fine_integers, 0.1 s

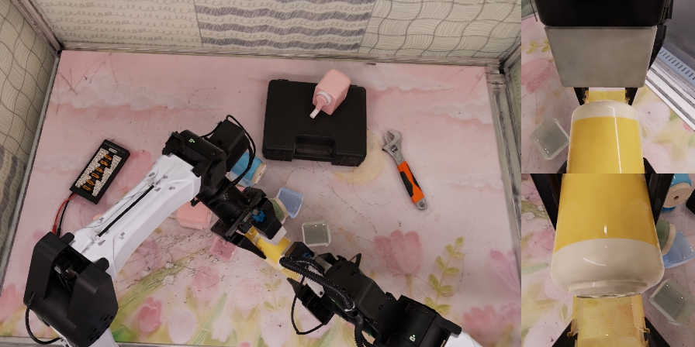R 179 -49 144, 42 56 -71, 80 -60 1, 46. L 225 14 178, -47 -67 -57, -81 58 -1, 47. Camera 77 22 911, 35 1 -94, 5 -100 0
17924,-4862,14361,-23564,-11791,-9674,4646,22455,1367,17818,10148,-19930,5459,4669

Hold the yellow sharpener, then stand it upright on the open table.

17926,-4841,14386,-23564,-11791,-9674,5932,22455,1368,17816,10148,-19930,5458,60
